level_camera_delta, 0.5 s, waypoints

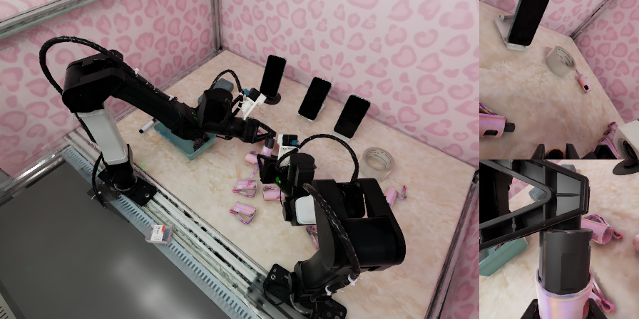R 80 646 467, -42 31 85, 87 41 27, 31. L 92 586 513, 96 27 3, 20 -64 -74, 13. Camera 733, 0 81 58, 100 0 0

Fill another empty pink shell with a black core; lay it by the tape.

R500497501502500500469 L498507486530507506487
